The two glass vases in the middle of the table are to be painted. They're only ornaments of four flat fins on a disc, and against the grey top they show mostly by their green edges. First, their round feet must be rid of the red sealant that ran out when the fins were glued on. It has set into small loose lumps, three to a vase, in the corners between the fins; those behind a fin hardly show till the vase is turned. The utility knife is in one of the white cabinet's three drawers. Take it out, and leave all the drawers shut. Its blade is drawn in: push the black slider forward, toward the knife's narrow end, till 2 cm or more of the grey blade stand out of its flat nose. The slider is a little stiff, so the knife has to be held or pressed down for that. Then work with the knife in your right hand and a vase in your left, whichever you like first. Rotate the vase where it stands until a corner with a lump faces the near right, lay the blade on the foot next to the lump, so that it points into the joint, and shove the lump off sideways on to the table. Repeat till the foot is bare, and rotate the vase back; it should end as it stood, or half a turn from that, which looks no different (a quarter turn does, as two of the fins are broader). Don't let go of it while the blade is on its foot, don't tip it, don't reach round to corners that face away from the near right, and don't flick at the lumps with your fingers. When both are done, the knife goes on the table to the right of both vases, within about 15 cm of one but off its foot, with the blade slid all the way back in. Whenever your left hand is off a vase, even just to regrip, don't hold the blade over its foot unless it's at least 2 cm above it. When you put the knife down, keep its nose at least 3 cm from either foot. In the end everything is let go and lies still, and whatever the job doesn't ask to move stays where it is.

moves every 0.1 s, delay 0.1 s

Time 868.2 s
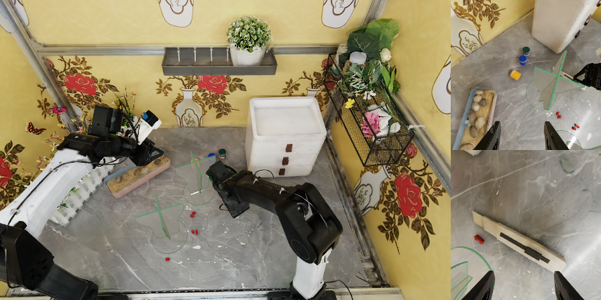C550 R513710365504595532549526417066 L452655382553568551570499429044

R502512485482526510505
R502510487485520507500
R502508488488515504500
R503507490490511502500
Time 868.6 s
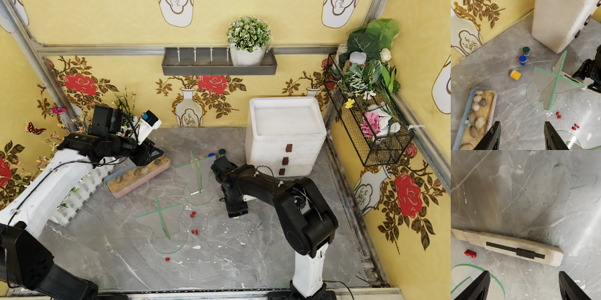C550 R513712364498598520524519405073 L452655382553568551570499429044

R503506491491507501500
R504506491492505499500
R505505492493503499500
R505505493494502498500
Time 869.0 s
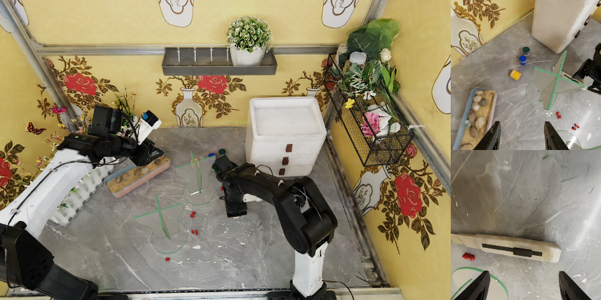C550 R513713363496599517518517403073 L452655382553568551570499429044

R505505493494502498500
R505505494495502498500
R503503495496501498500
R502501497
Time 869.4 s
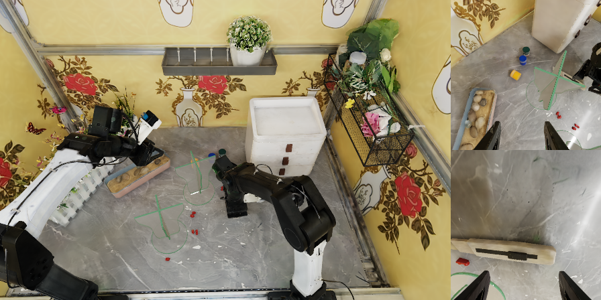C550 R514714362498599513516513402073 L452655382553568551570499429044

hold
hold
hold
hold
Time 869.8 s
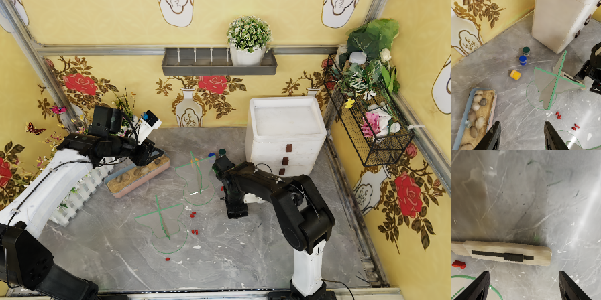C550 R514714361499599511516511402073 L452655382553568551570499429044

hold
R500505500
R500509500
R501512500500501500500
R501510500
R502511498
R503512497
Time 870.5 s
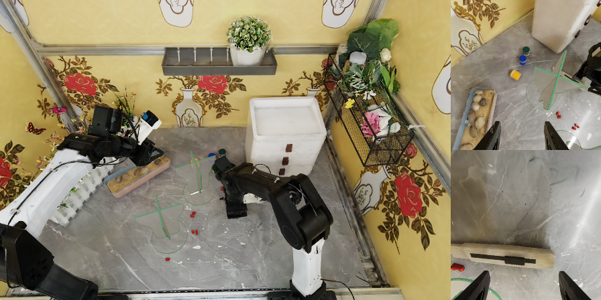C550 R514716362499599511516511402073 L452656381553568551570499429044

R503514497
R503515497
R503512498
R502509498
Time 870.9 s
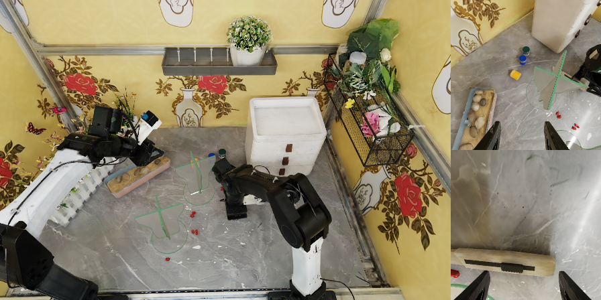C550 R514718362499599511516511402073 L452656381553568551570499429044

R502506498
R502506497
R503506497
R503506496
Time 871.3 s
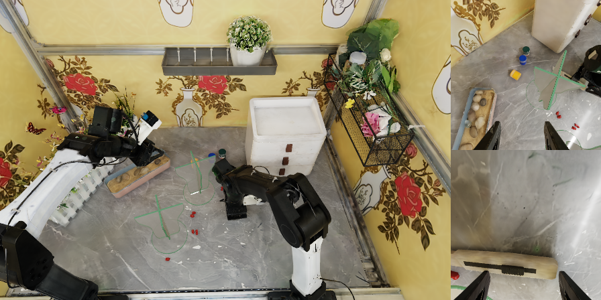C550 R514719362499599511515512402073 L452656381553568551570499429044

R502504497
R501502499
hold
R500500500500501500460
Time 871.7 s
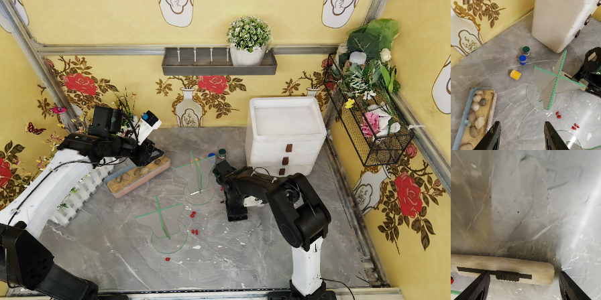C550 R514720361499599511515511402073 L452656381553568551570499429044

R501500500500501500460
R501500499500501500464
R501501500500500500484
R501501500500500500487
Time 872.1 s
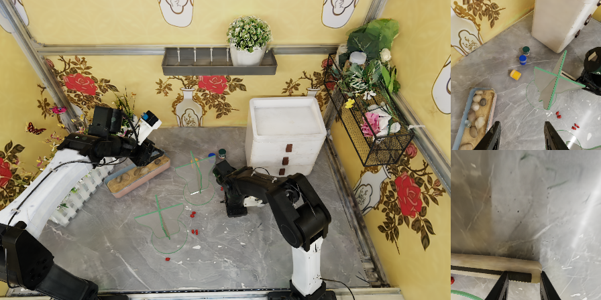C550 R514720361499599511515511402033 L452656381553568551570499429044

R501501500500500500487
R501501500500500500487
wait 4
R501501500500500500514
R501501500500500500509
R501501499500500500506
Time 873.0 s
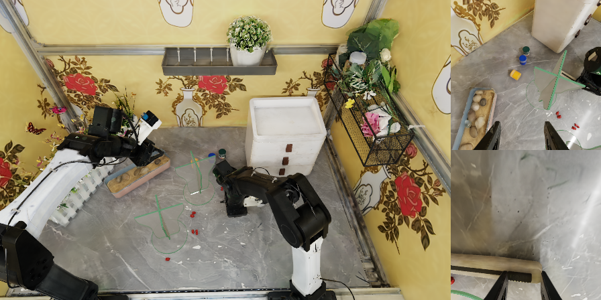C550 R514720361499599511514511402039 L452656381553568551570499429044

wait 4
R499490501502500501500
R498481503504499502500
R504467502504496499500
R510453501504493496500
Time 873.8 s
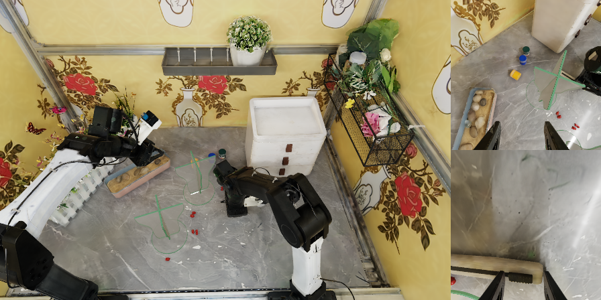C550 R515719361498599512514512402042 L452656381553568551570499429044

R516437506507485492500
R520428513510478488500
R524422519514471484490
R528421521515466481490
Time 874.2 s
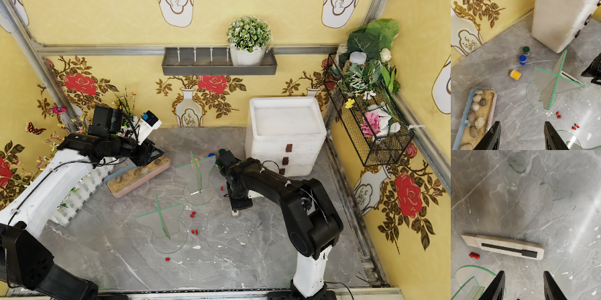C550 R518705364502598518526517405040 L452656381553568551570499429044

R530420522516463479489
R531419523517462478494
R530418524518461477490
R529417524519460477493
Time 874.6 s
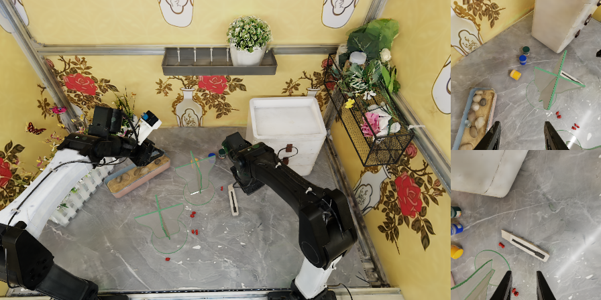C550 R526685371508594534557523421025 L452656381553568551570499429044

R528420527519460477490
R526422531519461478494
R522431538519463479492
R517438544519465481495
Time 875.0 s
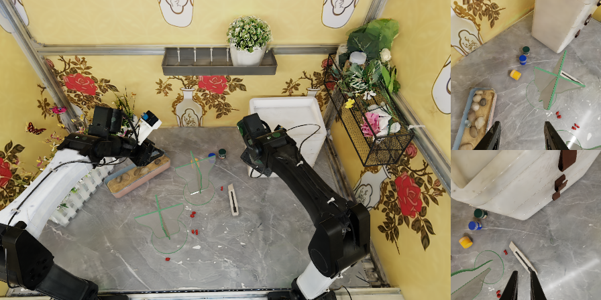C550 R535666379510586550584520450013 L452656381553568551570499429044

R511449553518467483500
R505457561518468485500
R500471571517469487500
R497480576516471488500
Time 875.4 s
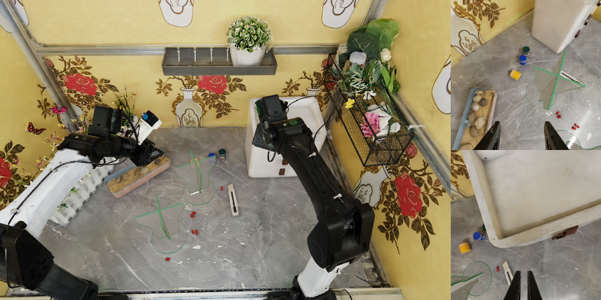C550 R541656394507578562597510476009 L452656381553568551570499429044

R494480571515474491492
R492475564516477493492
R491471548515481495500
R491470538515485496500
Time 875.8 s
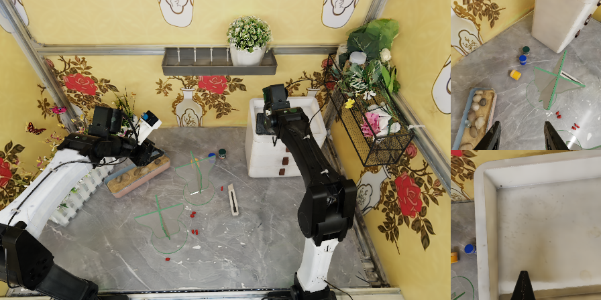C550 R543659413500574567600502497000 L452656381553568551570499429044

R491471527513488497500
R492473521511491499500
R493474516510493500500
R493475513509495500500
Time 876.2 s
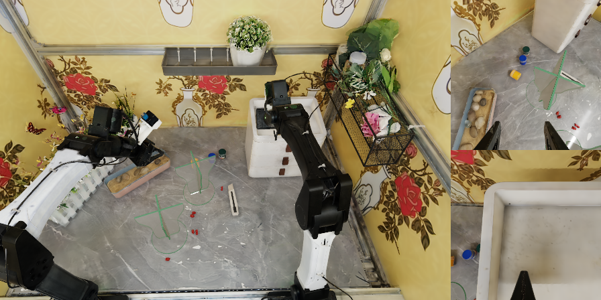C550 R542658419496572570600500506000 L452656381553568551570499429044

R493475511509496500500
R493476510509496501500
R493477510509496501500
R493477510509497501500
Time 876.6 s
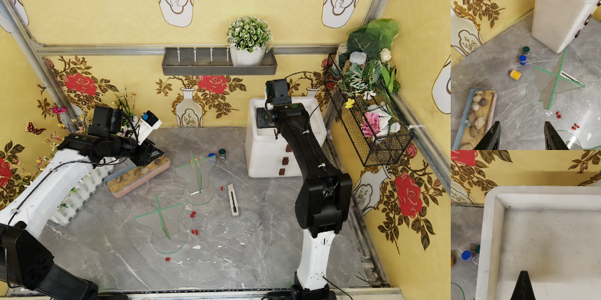C550 R542658420496571570600499507000 L452656381553568551570499429044

R494478508508497501500
R495483506506498501500
R496491503503499500500
R498497500
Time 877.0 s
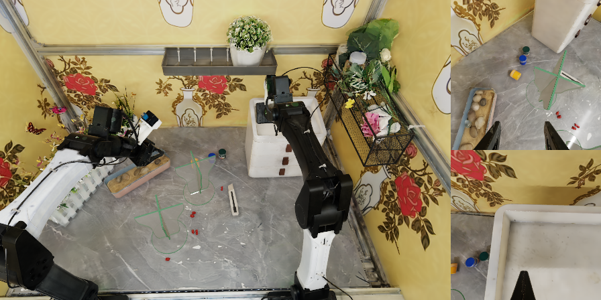C550 R541653423494566575600499509000 L452656381553568551570499429044

hold
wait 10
R498509503
R497517508
R496524512
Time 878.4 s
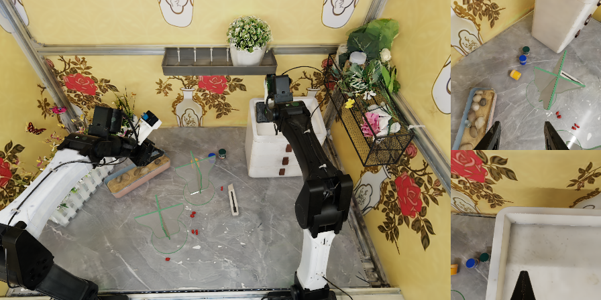C550 R541652423494565576600499509000 L452656381553568551570499429044

R495532516
R493533514
R491527511
R488517507
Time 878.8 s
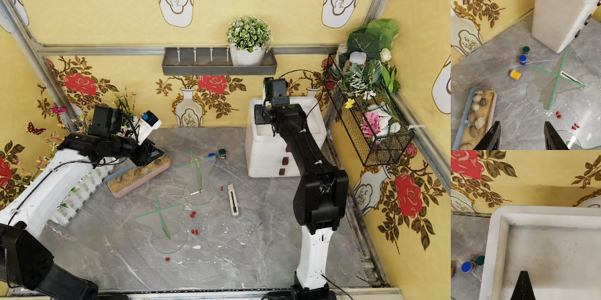C550 R540658426494566575600499509000 L452656381553568551570499429044

R487509504
R487508502
R488509502
R489510502
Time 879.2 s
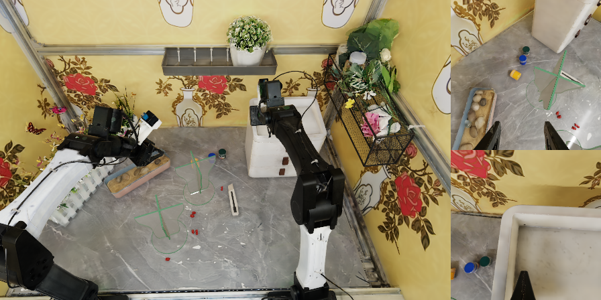C550 R536659427492565575599499511000 L452656381553568551570499429044

R489509503
R489508503
R489506503
R489505503
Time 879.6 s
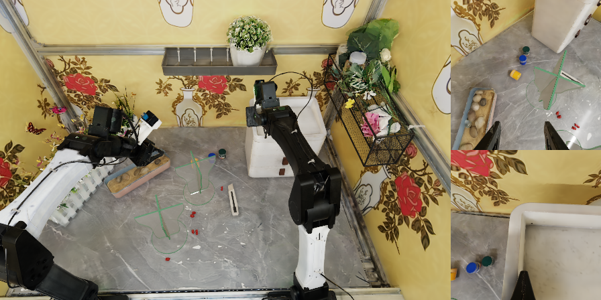C550 R534660427494566575599498510000 L452656381553568551570499429044

R490505503
R496503501
R502501499
R508496496
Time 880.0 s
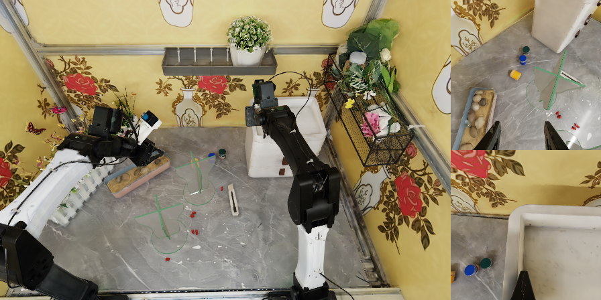C550 R534660427496565576600497508000 L452656381553568551570499429044

R512491493
R512480484
R515468477
R515460466501499501514
R515458459502499501512
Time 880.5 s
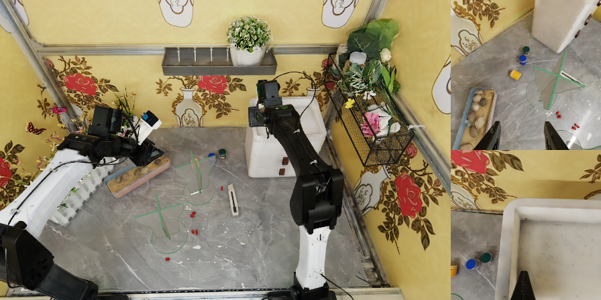C550 R537658424494568573600499509002 L452656381553568551570499429044

R511468465502499500509
R511484462500500500519
R510499463498500499519
R511505462497500499510
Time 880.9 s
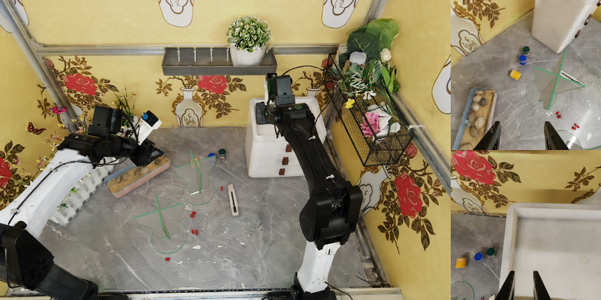C550 R540646414493564576600500509026 L452656381553568551570499429044

R509499474
R509493478501500500520
R508495480500500500520
R508499479499500500511
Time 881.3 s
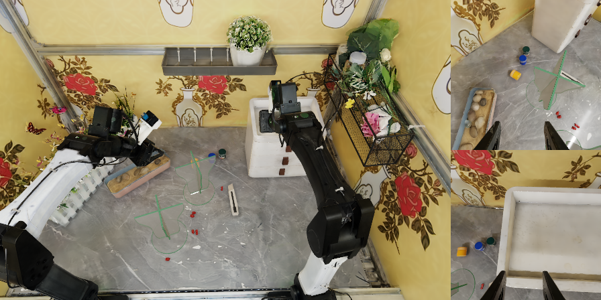C550 R542646406493565575600499509045 L452656381553568551570499429044

R507499481
R506499482
R506500484
R506501485
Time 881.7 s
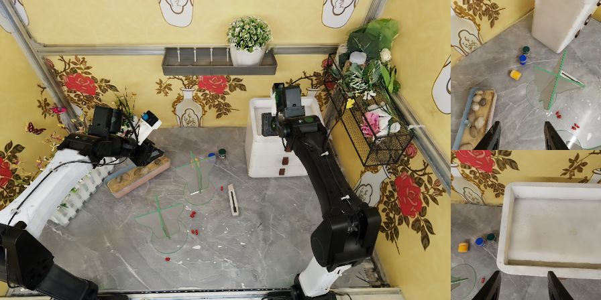C550 R543645401493565575600500509050 L452656381553568551570499429044

R506501485
R506501485
R505501487
R505501490
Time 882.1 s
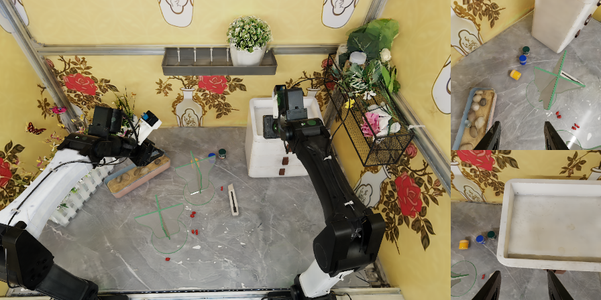C550 R544645399493565575600500509050 L452656381553568551570499429044

R504502492
R504504493
R504503494
R504503494
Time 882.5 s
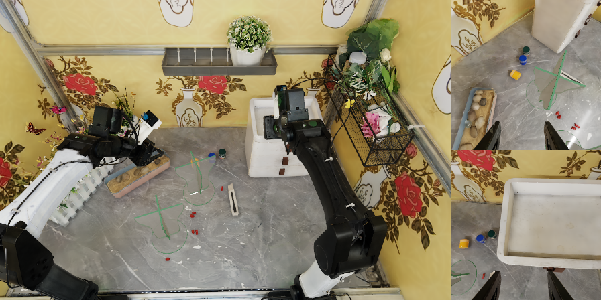C550 R544645398493566575600500509050 L452656381553568551570499429044

R503501495
R501500497
R500500499
hold
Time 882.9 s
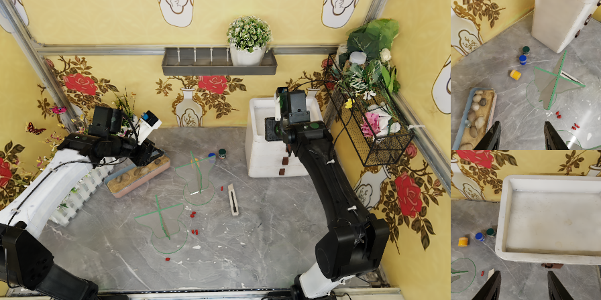C550 R545645396494566575600500509050 L452656381553568551570499429044

hold
hold
R497504515500500500480
R495507529500500500480
R493508538500500500489
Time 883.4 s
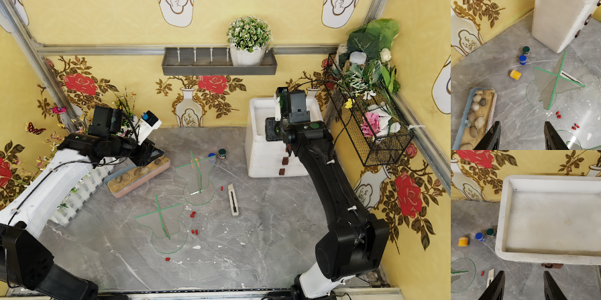C550 R545645397494566575600499509037 L452656381553568551570499429044

R491508546501500500479
R491505547502500500480
R491501544504500500489
R490504543504500501489
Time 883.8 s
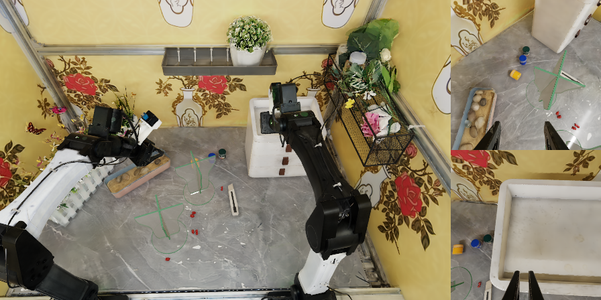C550 R543650409494568573600499509011 L452656381553568551570499429044

R490509541503500501489
R490514538503500501500
R491518533
R492520527
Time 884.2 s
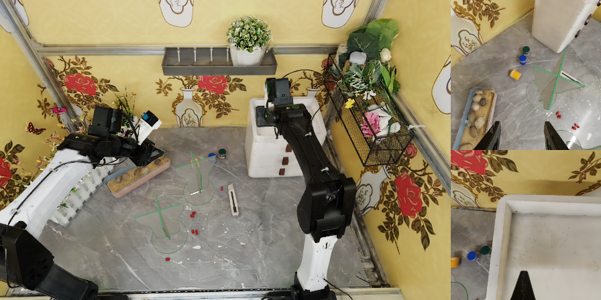C550 R541654419494568573600499509000 L452656381553568551570499429044

R493519527504500501500
R489515523504500501500
R485514518
R481512513
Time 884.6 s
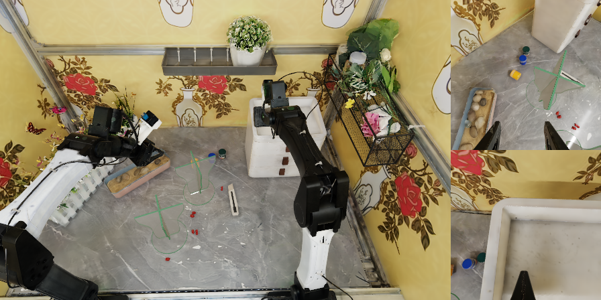C550 R540659425494567574600499509000 L452656381553568551570499429044

R478510509
R482508508
R484507508
R487505508
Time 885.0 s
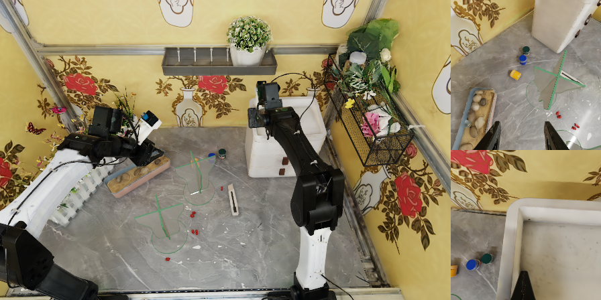C550 R535660425492566574599499511000 L452656381553568551570499429044

R486504508
R488503508
R485503508
R482503508
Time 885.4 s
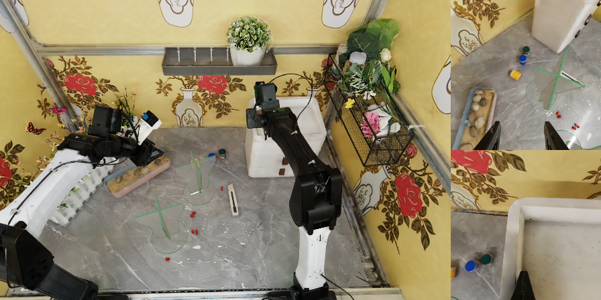C550 R535661425495566575600498509000 L452656381553568551570499429044

R479503507
R477504507
R479505506
R480506505
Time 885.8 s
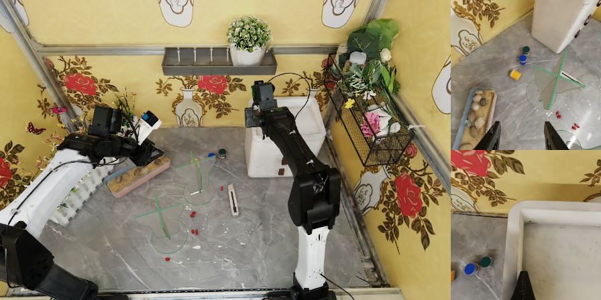C550 R534660426497565576600496507000 L452656381553568551570499429044

R482507505499499503500
R483507505499498503500
R483507505499498503500
R483507504499498502500
